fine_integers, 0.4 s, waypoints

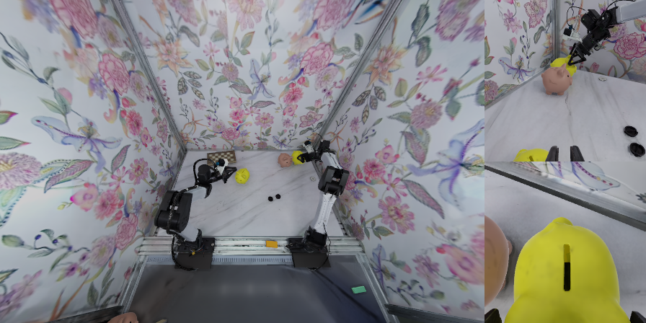R 591 -424 99, 63 29 -72, 40 -92 -3, 93. L 362 102 232, 45 -89 -2, -89 -45 2, 10. Camera -133 55 885, 65 0 -76, 0 -100 0
59068,-42407,9851,-27106,-5455,-10750,9278,36192,10210,23218,15694,-9463,15184,955

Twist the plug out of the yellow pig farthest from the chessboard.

60328,-41896,8922,-27165,-5571,-10866,9355,36192,10210,23216,15694,-9463,15184,852
